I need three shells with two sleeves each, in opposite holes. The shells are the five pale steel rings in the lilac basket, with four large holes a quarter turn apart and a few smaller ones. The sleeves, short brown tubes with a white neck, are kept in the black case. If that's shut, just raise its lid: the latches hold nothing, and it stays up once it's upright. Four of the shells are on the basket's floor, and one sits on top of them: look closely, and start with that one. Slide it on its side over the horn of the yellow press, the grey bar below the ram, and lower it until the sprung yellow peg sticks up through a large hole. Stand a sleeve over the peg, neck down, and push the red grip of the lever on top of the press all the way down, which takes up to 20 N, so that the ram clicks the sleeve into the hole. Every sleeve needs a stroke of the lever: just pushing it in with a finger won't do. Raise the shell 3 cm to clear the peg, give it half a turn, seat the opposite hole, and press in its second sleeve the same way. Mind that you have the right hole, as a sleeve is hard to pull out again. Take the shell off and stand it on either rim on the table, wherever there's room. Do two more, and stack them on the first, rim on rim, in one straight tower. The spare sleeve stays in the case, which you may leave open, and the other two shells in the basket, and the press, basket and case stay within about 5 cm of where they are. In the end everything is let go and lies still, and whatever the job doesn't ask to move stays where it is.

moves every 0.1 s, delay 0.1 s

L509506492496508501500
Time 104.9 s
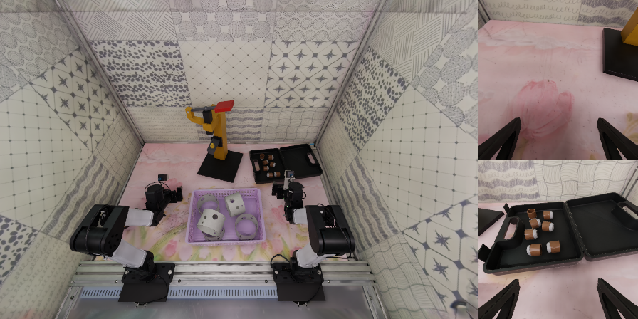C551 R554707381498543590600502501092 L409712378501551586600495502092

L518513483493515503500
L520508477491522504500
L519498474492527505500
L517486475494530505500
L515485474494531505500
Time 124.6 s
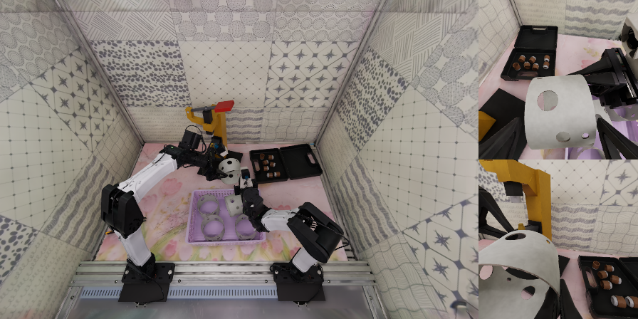C551 R499675375481502598598497519003 L482667375580558513517499401091

R500492499503500503498 L469491481494503504460
R500494499502500502498 L462483488496498503460
R499496499 L462476493499494502460
R501497500 L460477493499489503480
R501498500 L458482496499484505488
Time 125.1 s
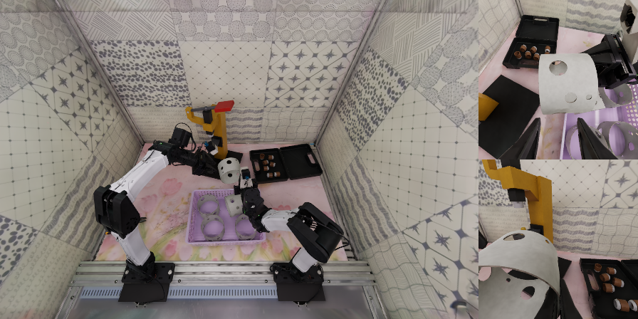C551 R499674375480500598598498520003 L469663375578561514521495402034

R501498500 L467491496499486505500
R506499503500509500498 L466508492494483508500
R512500506499517500498 L464521488490480510500
R511500507499516500498 L470521490490483509500
R491503507499516499498 L469517492492483508500
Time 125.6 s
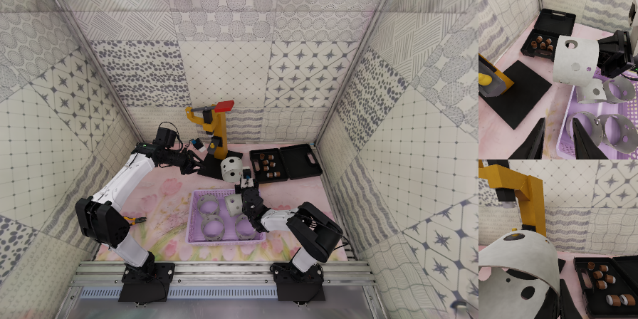C551 R502673376489500599599498511003 L458662374571566525538494408033

R473506505498516498498 L471514492493484507500
R458510505497517497498 L468518489492483508500
R469508502497514496498 L475513492494486507500
R474509503497516495498 L474513492494486507500
R475511504496518493498 L472515490493484507500
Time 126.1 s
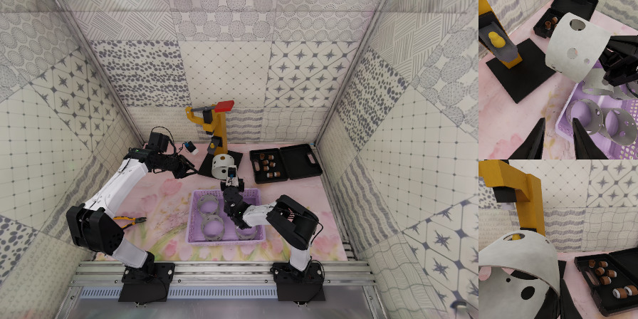C551 R489674378507499600600499493003 L448666373561572532554491416033

R465513505495519493498 L467519488492482508500
R458513506496512494498 L466518488492482509500
R459512508497508495498 L467517489493482509500
R462510513498505497498 L467517489492482509500
R470509512498503496498 L473516489493485507500
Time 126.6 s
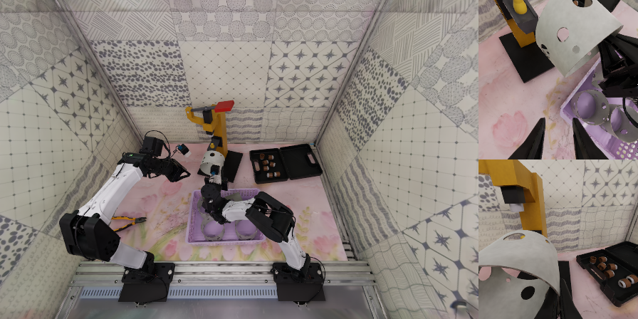C551 R475674382522498598598502478003 L438671372551578537568490428033

R478509507497501495498 L467518488492483508500
R485510502496500494498 L461521486490479510500
R489510500496499493498 L454524484489476511500
R490511500496499493498 L451525483489474512500
R491512500496498494498 L451526482489474512500
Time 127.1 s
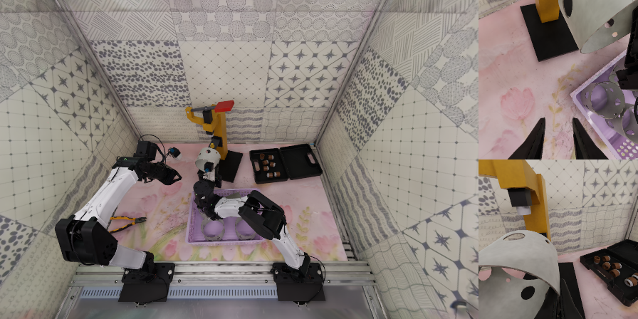C551 R470673384526498597597504475003 L426677370536585540583491445033

R491512500496498494498 L454523483489475512500
R490512500496498494498 L463519485491480510500
R490511500497498494498 L469516486492483508500
R492510500497498495498 L473516485492486507500
R494508499498499496498 L476515485493488506500
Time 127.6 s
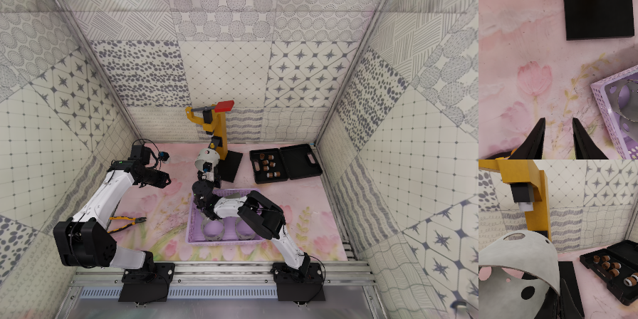C551 R469675384525499597597500475003 L413683368518590539594495467033

R497503500 L479515486493490505500
L482514486494492505500
L484512487494493505500
L486512487494494505500
L486512487494494504500
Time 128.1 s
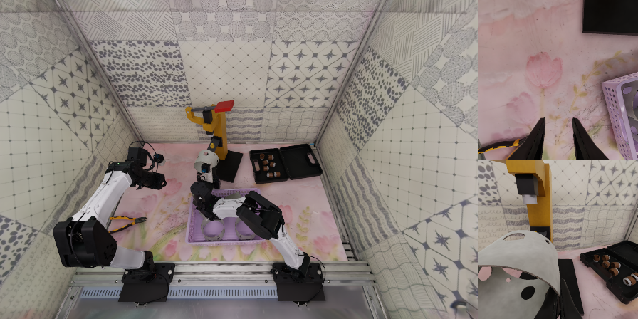C551 R468676384525500597597497475003 L407685367512592537597497476033

L486513487494493504500
L488513487494494504500
L491511488494494504500
L493510489494494504500
L493509489494495504500
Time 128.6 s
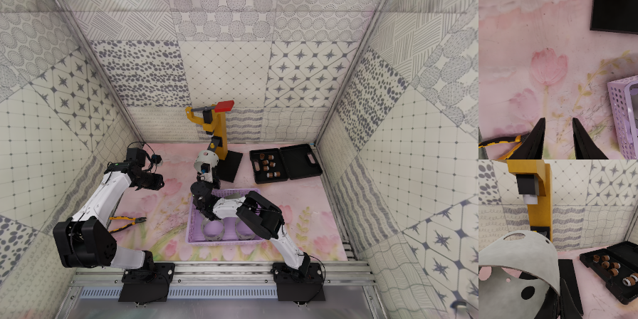C551 R468676384524500597597496476003 L404686366509593536598498481033

L494509489494496503500
L495509489495497503500
L496509490495498503500
L497508491496498503500
L498506493497499502500
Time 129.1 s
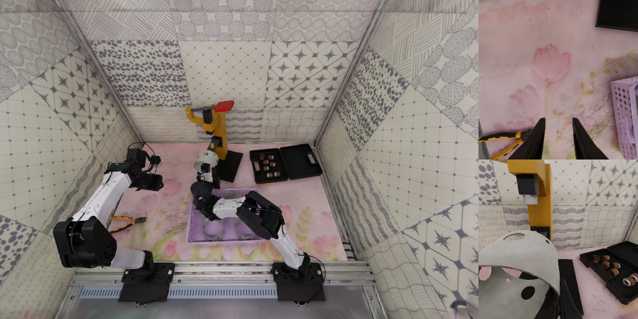C551 R468676384524500597597496476003 L403688365506594533599500484033

L498503496
L499501498
hold
hold
L501498501
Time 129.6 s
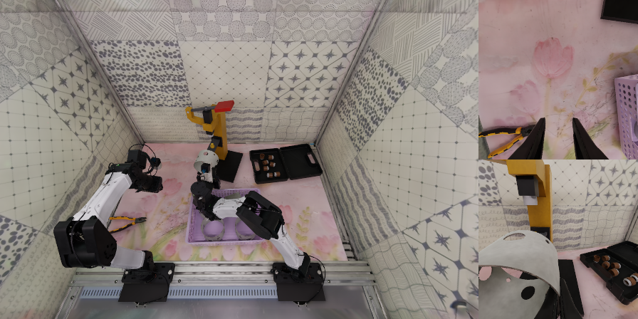C551 R468676384524499597597497476003 L403689363505595531599500485033

L501498501
L501498501
L500498501
L500498501
L500498501
L500498501
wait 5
R501500503
R501500506500502500498
R501501514501503500498
R501502520501505499498
R502506526500505498498
R505506530500505498498
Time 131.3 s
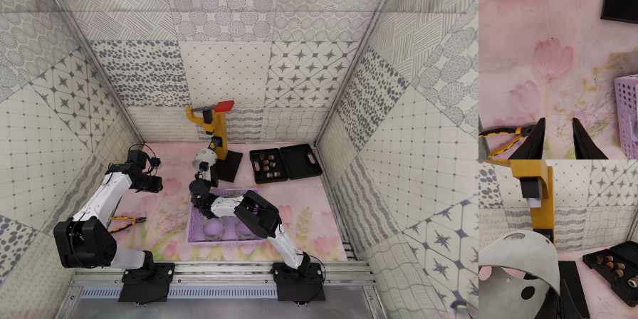C551 R466676387525498597597499475003 L403689363505595532599500485033

R507505532500503498498
R507505532
R508505533498500497498
R508506533498499496498
R510505529498500497498
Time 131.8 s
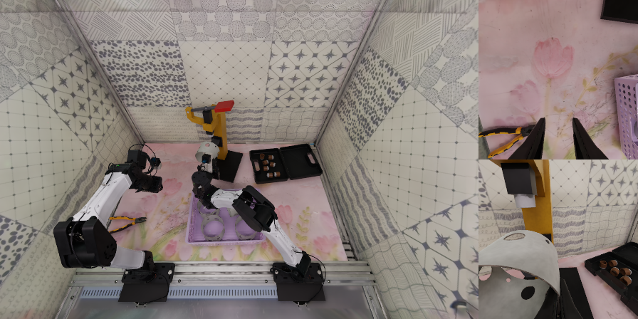C551 R468677399530497595596500470003 L403689363505595532599500485033

R511505525499502499498
R507506515500501500498
R504507508501501502498
R502514504500500501498
R501517503
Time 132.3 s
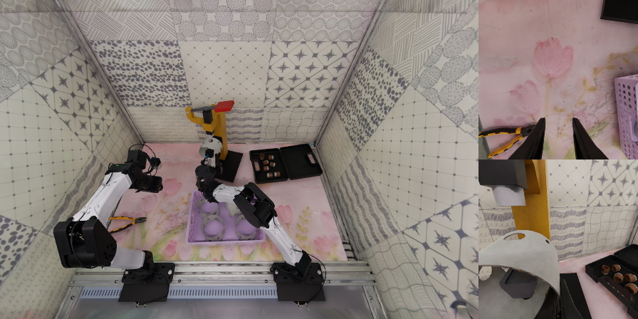C551 R471678406531497595595500469003 L403689363505595532599500485033

R502518503500500500498
R502516502
R503513502
R504511502
R504511501499500500498
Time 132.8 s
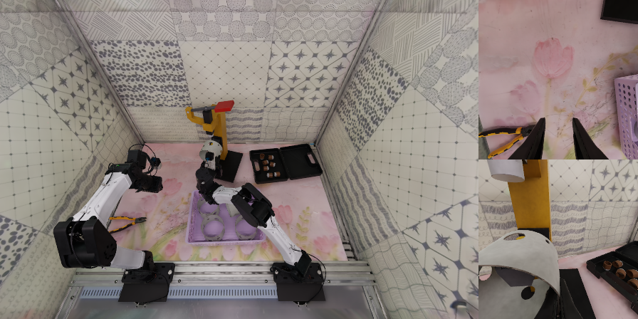C551 R470683406531497595595499469003 L403689363505595532599500485033

R504513502
R504514502
R504514501
R504514501
R504513502498500498498
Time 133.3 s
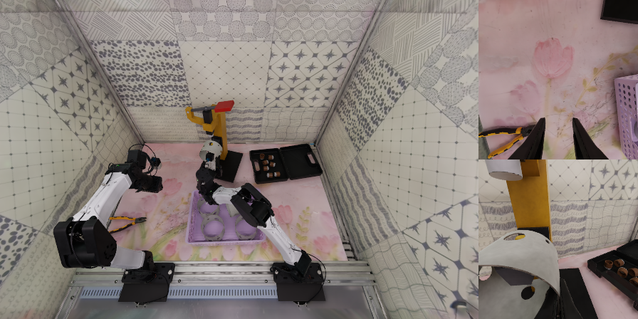C551 R470684406531497595595501469003 L403689363505595532599500485033

R504513501498500497498
R504513501498500497498
R504513502498500497498
R504512501498500497498
R503510501498500497498
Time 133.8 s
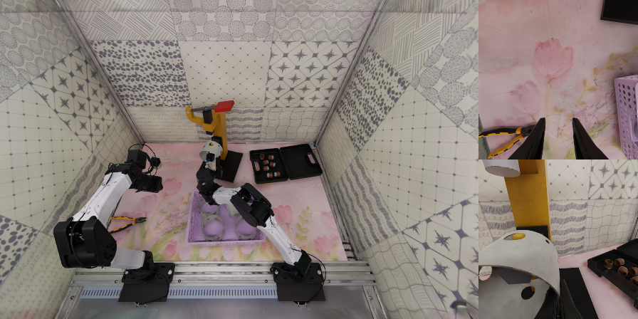C551 R471686406531497595595500469003 L403689364505595532599500485033

R501505501
R499500500
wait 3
R499500500499499500524
R499500500499500500524
R500500500499500499518
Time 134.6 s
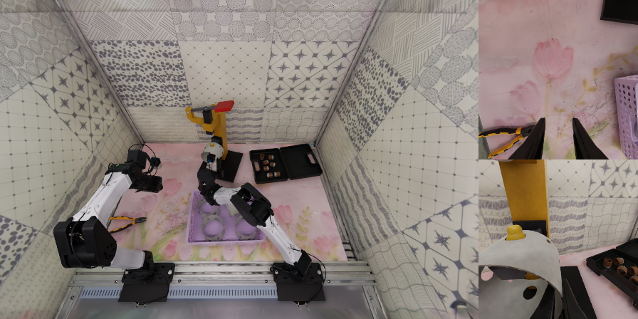C551 R471687407531497595595499469017 L403689364505595532599500485033

hold
hold
hold
R502498492500503501500
R504495484502505503500
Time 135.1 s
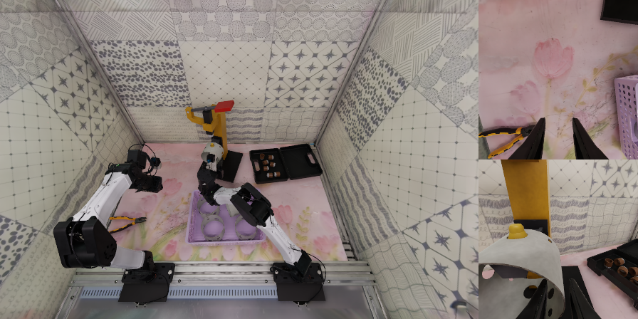C551 R471687407530498595595498470026 L403689364505595532599500485033

R505507475498506504512
R503517467494505505512
R500518467493503505507
R511512469490505508500
R526514471487508509500
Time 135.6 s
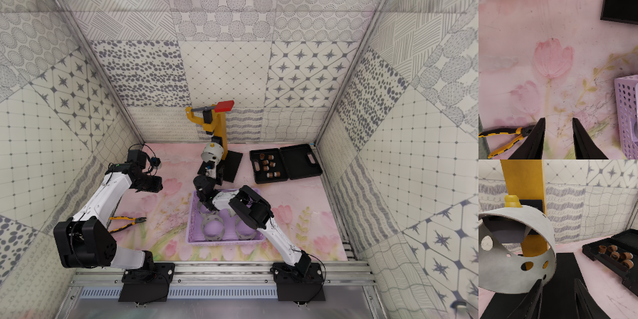C551 R471695399533505594595498467038 L403689364505595532599500485033

R529511477488509508500
R535502479489511512500
R538498480488512515500
R537493483488513519500
R535486486488514522500
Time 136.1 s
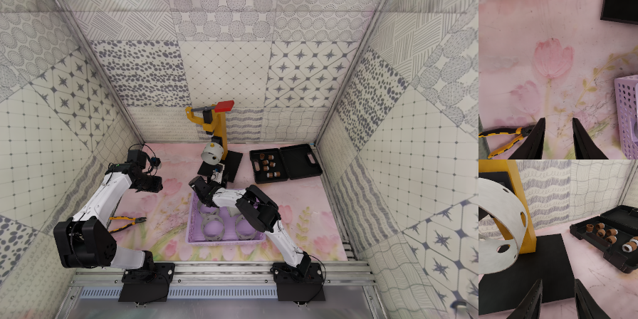C551 R479699391538525589591505459038 L403689364505595532599500485033

R537488489488515523500
R537493490486514522500
R538498489485513521500
R536499490484512520500
R536497492485511520500
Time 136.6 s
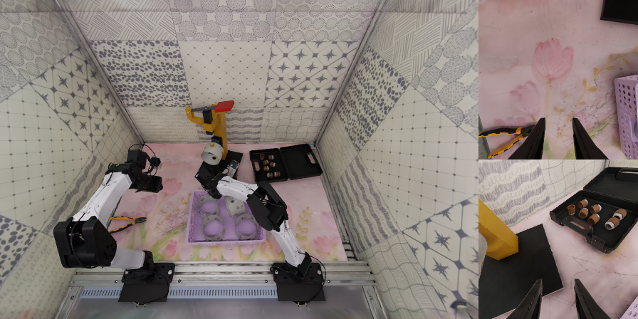C551 R491699388541553574578521441038 L403689364505595532599500485033

R536497494484511520500
R538498495484510520500
R540502494483510519500
R542504494482509518500
R541505495482508517500
